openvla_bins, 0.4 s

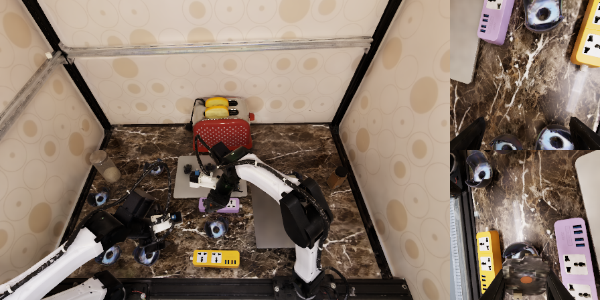R -49 190 835, -48 71 52, 18 -49 85, 41. L -204 264 800, 37 32 87, 25 87 -43, 92. Camera 903, -3 -61 -79

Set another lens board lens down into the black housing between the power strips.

131 143 127 153 126 83 84 101 155 122 97 99 152 254
